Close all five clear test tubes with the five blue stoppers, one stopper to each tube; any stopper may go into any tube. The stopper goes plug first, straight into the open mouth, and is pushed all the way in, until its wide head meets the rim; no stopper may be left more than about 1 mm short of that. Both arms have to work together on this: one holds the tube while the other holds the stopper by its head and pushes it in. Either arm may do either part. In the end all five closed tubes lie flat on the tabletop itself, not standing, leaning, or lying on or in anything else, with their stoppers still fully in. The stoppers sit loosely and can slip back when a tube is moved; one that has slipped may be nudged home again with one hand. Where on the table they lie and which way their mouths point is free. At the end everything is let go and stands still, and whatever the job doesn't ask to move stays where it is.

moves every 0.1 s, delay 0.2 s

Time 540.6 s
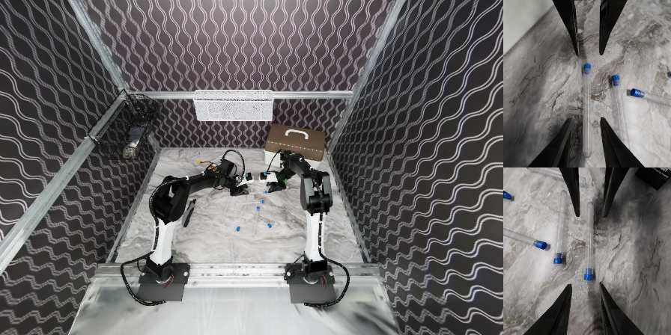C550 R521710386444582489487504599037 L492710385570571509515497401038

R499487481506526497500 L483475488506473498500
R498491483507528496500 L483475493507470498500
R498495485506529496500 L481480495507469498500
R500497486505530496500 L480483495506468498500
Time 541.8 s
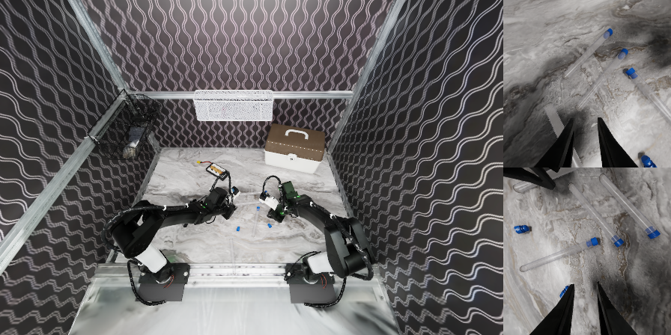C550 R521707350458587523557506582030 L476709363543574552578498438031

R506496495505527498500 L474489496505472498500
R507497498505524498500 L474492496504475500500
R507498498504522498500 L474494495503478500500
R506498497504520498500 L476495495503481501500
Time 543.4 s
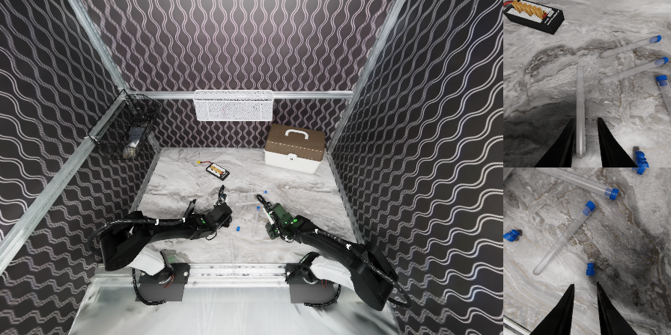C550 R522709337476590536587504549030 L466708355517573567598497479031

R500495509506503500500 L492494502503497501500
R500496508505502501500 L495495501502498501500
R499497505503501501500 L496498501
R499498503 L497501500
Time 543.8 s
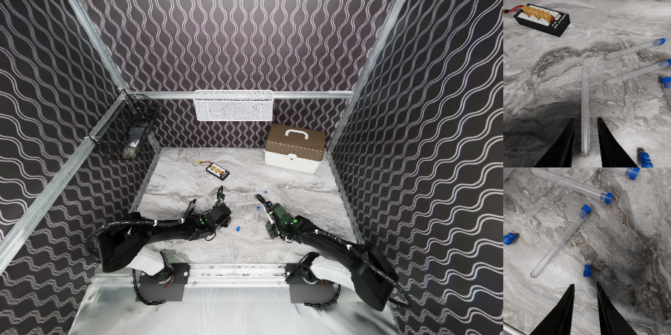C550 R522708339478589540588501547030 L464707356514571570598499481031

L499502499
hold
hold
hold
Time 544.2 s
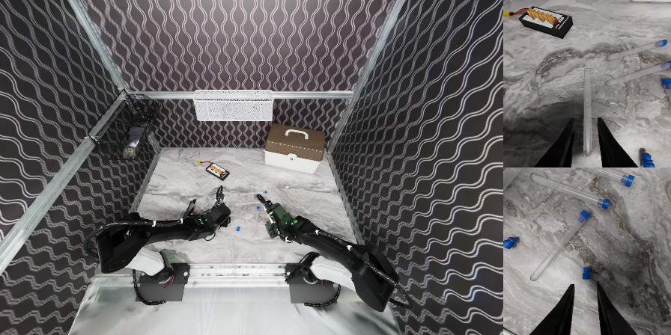C550 R522708339477588541588501547030 L463707356513571570598500482031

R499507500 L501507500
R499512500 L501513500
R500517500500498499500 L501516500
R500517499 L503517501
R499513500 L504513502
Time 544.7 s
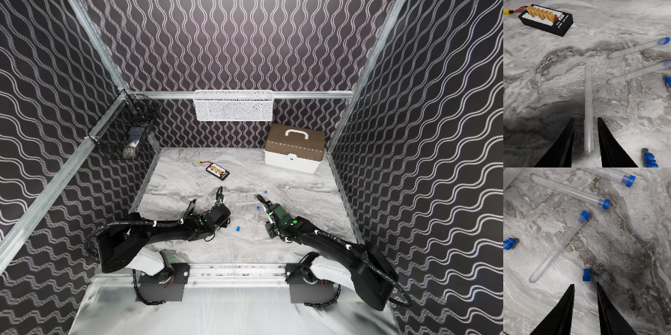C550 R522710339477588541588501547030 L462710355512571569598501482031

R498510502 L506511503
R498510502 L505510503
R499511501 L505511502
R500511500 L504510502
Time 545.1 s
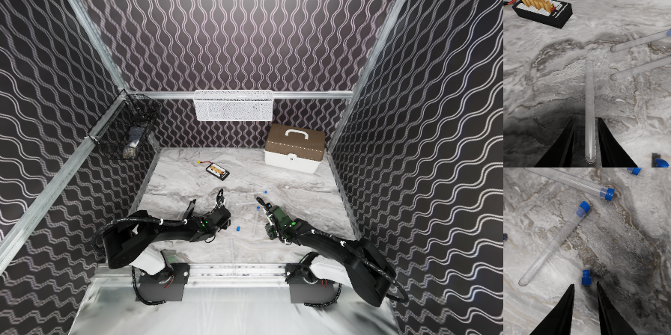C550 R522714339477588541588501547030 L463713355512571569598501482031

R500508500 L504507502
R500505500 L504504502
R500503500 L504503502
R500503499 L504503501
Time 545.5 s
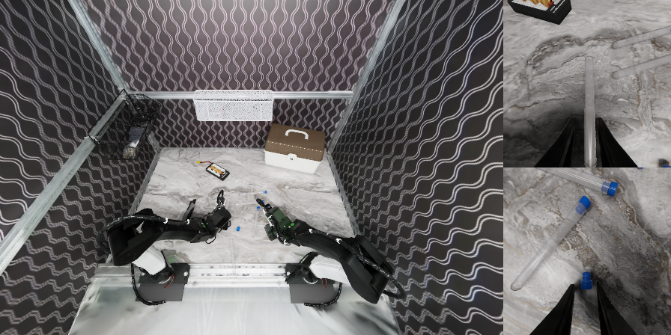C550 R522716340477588542588501547030 L463715355512571569598501482031

R501503498 L503504501
R501504498 L503504501
R501504498 L503503501
R501503498 L502501500
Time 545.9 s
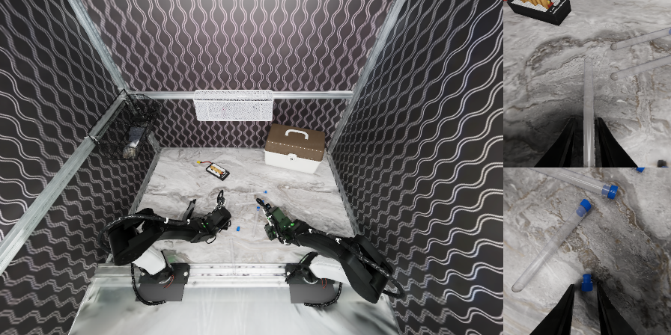C550 R522716340477588542588501547030 L463715355512571569598500482031

L502500500
hold
hold
hold
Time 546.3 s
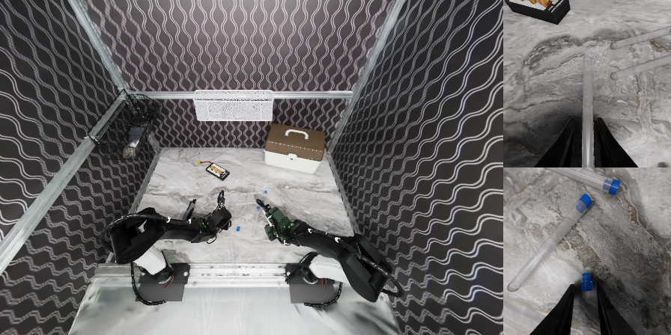C550 R522717339477588541588500548030 L463716356513571570598500482031

hold
R500499500500499501478 L500501500500500499477
R500499500500499501478 L500500500500500499477
R500499500500500501489 L500500500500500500490
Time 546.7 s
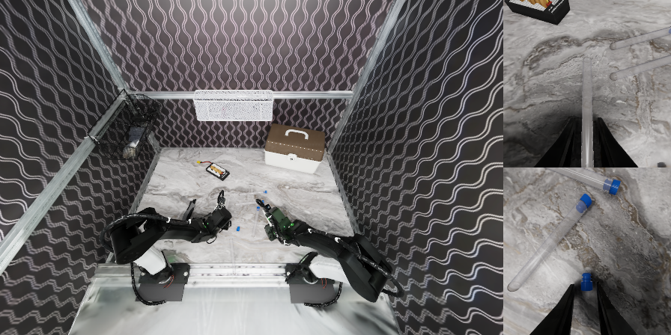C550 R522717339477588541588500548019 L464716356513571570598500482018

R499499500500500501494 L500501499500500500495
R499499500500500500495 L500501500500500500495
R499499500500500500495 L500501500500500500495
R499478500 L499479500
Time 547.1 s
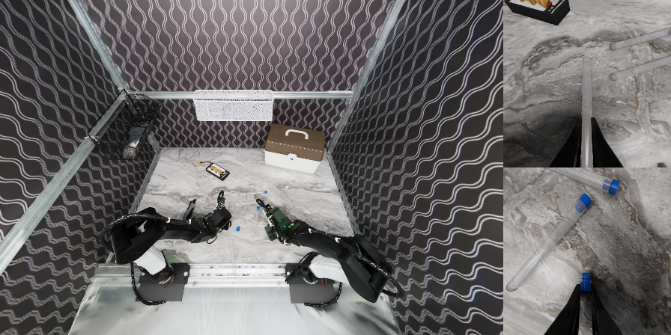C550 R522717339477588541587500548014 L464716356513570570598499482014

R500456500 L499458499
R495457504501496501490 L498453499500505500490
R491471506500491500490 L500457501501510499490
R489497501497484497490 L495479497499517502490
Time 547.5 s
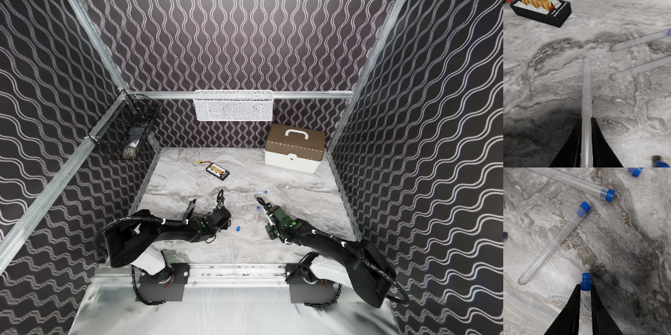C550 R521706341474586544587501549014 L464707356515569570598498481013

R487506501497479496490 L491493495498523505490
R479500507499475499490 L492498493498527505490
R473493513502473502490 L495498493499530503490
R468489517504472504490 L500495493500532502490
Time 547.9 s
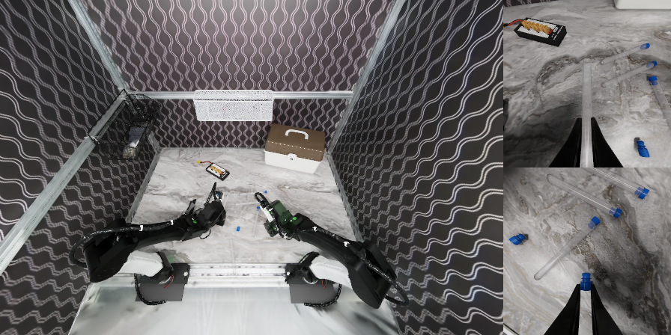C550 R519708341471589536578500562014 L461703355524571567594499467013

R467489517504471504490 L502494493501533500490
R467490516504471504490 L504493493502534499490
R468491515504471505490 L504493492503535499490
R469492514503470505490 L504493490503535499490
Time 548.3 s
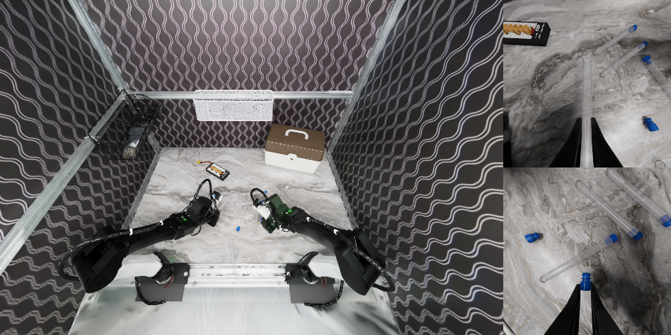C550 R512708345462588528560501580014 L458704355538573557583499445013

R470493513503470505490 L504493489502535499490
R469493512503470505490 L503492488502535499490
R470494510502470504490 L503491489502536498490
R472495509501471504490 L504489491503536497490
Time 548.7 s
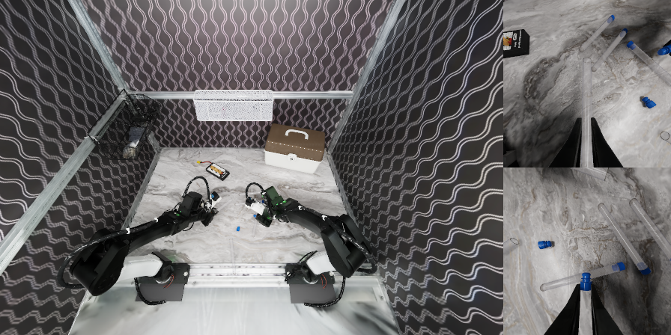C550 R504707349453586518537500593014 L455705354552573544566499425013

R473496508499471504490 L504489491503536497490
R475498506498471503490 L503491489502535497490
R476499503498471503490 L502493488502535497490
R479507499497475502490 L503504488501529496490
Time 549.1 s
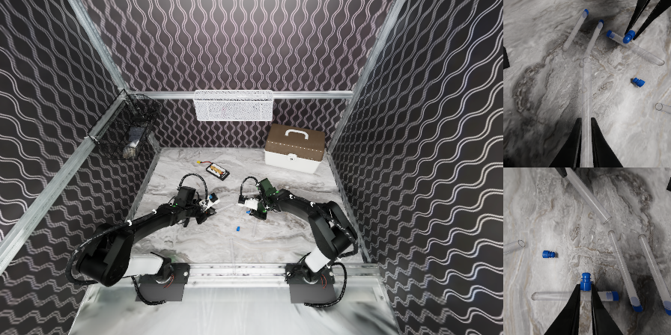C550 R495706354447585507511499599014 L454704353562574528542499409013

R484513495497481502490 L503512488501523496490
R488517493496486501490 L504515489501517495490
R490515494496489501490 L504511493502513495490
R490509497497492502490 L504506496502509495490
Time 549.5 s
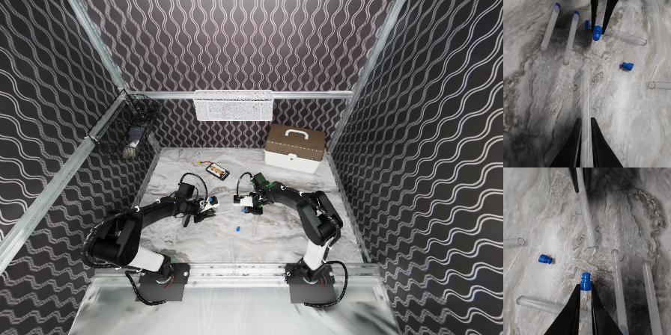C550 R491709356446584497492499600014 L453710351566574512521498402013

R490507498497494502490 L504505497502506495490
R490506497497496502490 L503504497501505495490
R489507497497497502490 L503504497501503495490
R489508496498497502490 L503503498500503495490
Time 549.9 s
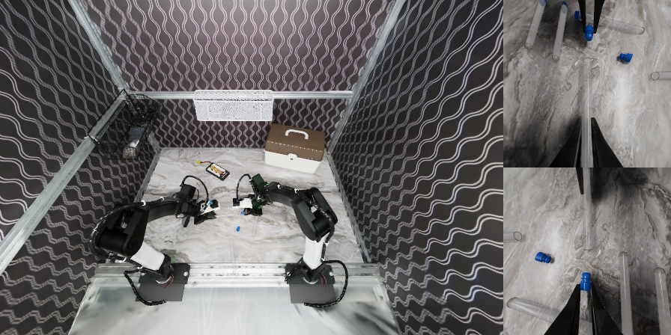C550 R490712356447584493487500599014 L453713351567574510515499401013

R489508496498498502490 L503503497500502495490
R490510495497498502490 L502505497500502496490
R492510494496498501490 L501505496499502497490
R494510493495499501490 L500504496
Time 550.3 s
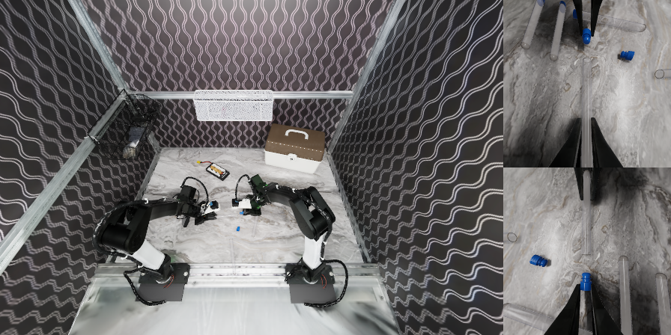C550 R488713357446584495486497599014 L454715351569572510514500401013

R495507492495499501490 L499503495
R496506492495499501490 L498502495
R496506491495499500490 L498502495
R497506491495499500490 L498502495
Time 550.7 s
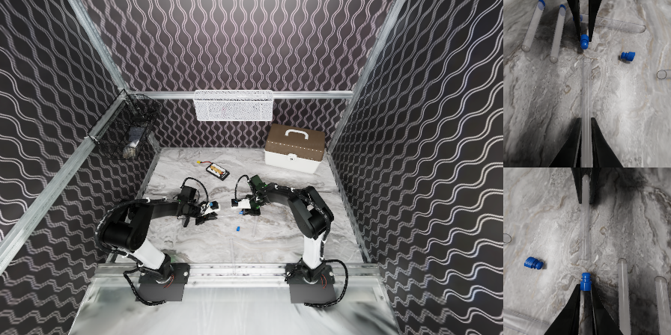C550 R488714357445583495486497599014 L454715352570571510513501401013

R498506492495499500490 L498502495
R499504494496500500490 L499502495
R500502496 L499501495
R501500498 L499501496
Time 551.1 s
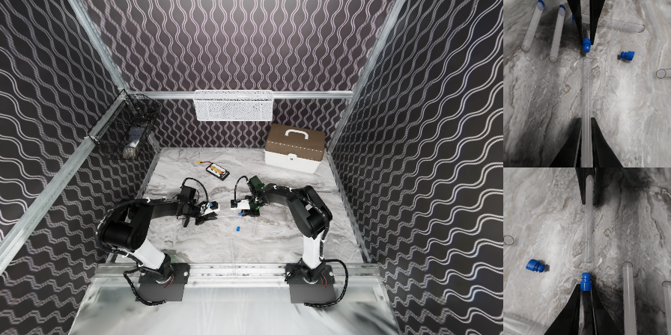C550 R487716355445583492485500599014 L454716351570570510512501401013

L499501497
L500501497
L500501498
L500501498
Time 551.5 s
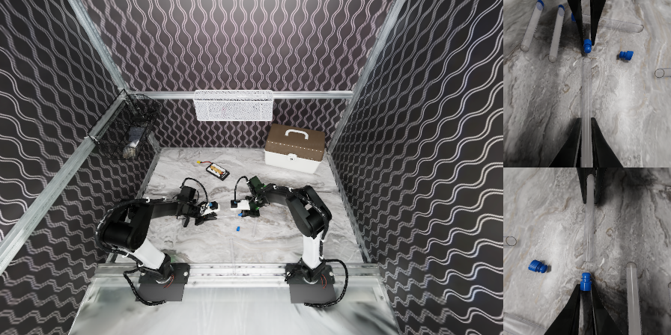C550 R487716355445583490485501599014 L454715351571570509512501401013

L500501498
L500501498
R497500501
R494501501
R491502501
R489502502
R490501505
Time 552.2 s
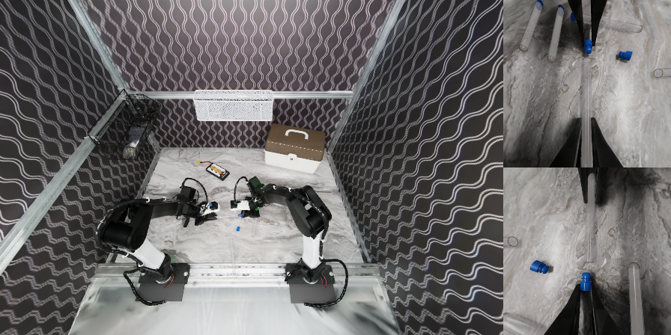C550 R486716353446583489485503599014 L454715351571570509512500401013

R492498508
R495498508
R496498508503500500490
R496498508503500501490
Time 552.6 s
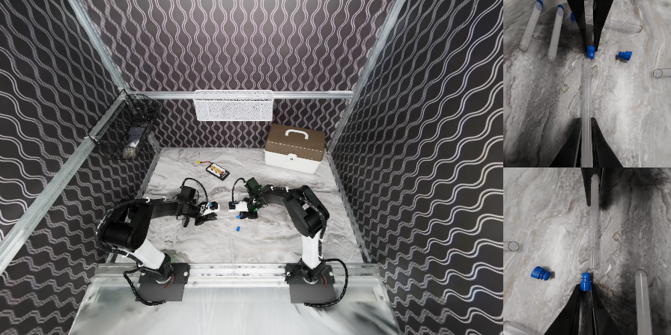C550 R485717353446583488485504599014 L454715351571570509512500401013

R497498508503500500490
R498499506
R498499505
R500500504
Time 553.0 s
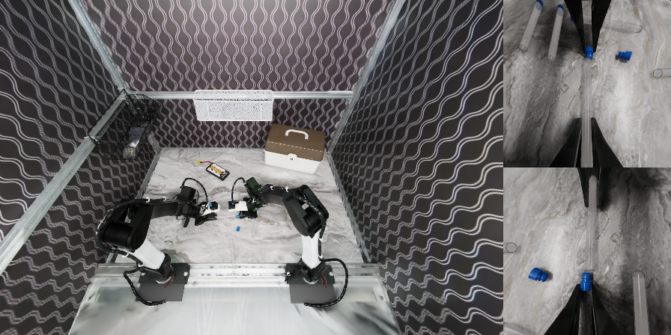C550 R484717354445583489485503599014 L454715351571570509512500401013

R500500502
hold
hold
hold
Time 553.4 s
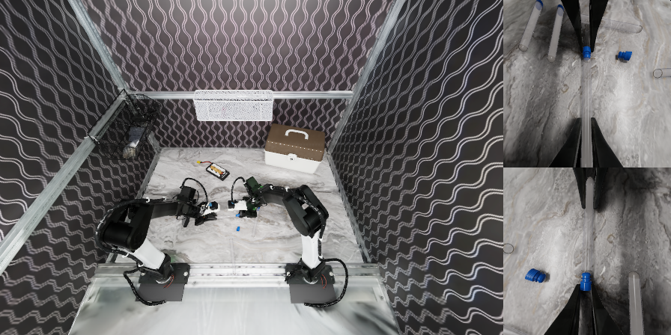C550 R484717354445583490485502599014 L454715351571570509512500401013

hold
R499500500
R498500499
R496500499
R495501499
R494501500
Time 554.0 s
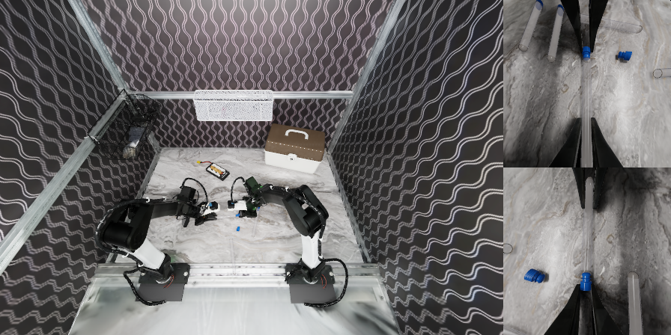C550 R483717354446583490484501599014 L454715351571570509512500401013

R494501500
R494500500
R494500500
R494500500
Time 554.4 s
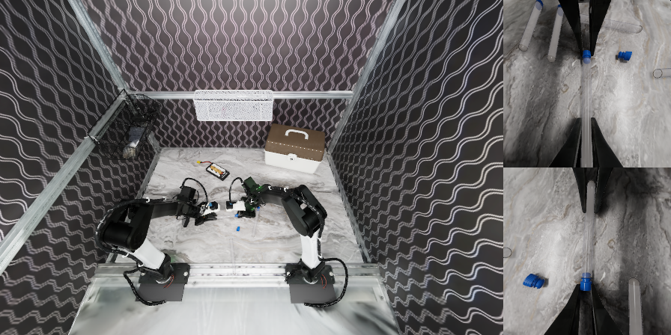C550 R481717354446583490483501599014 L454715351571570509512500401013

R494501500
R495500499
R495500499
R495500499
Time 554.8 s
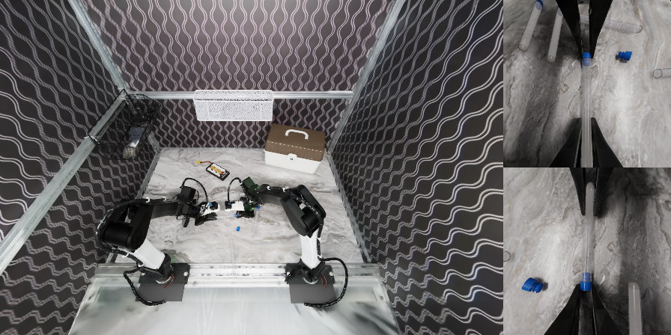C550 R480717354446584490484501599014 L454715351571570509512500401013

R495500500
R495500499
R495500499
R500500500500500500490
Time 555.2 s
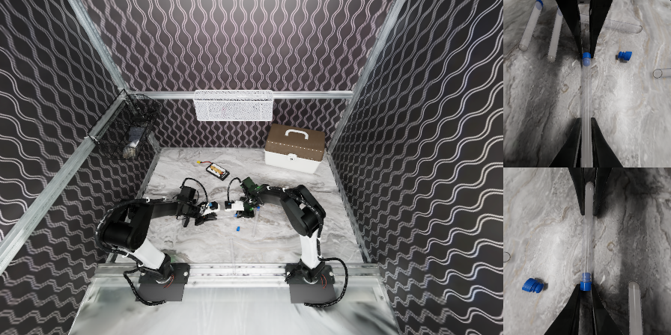C550 R480717354446584490485502599014 L454715351571570509512499401013

hold
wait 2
R500500500500500500525
R500500500500500500525
R500500500500500500519
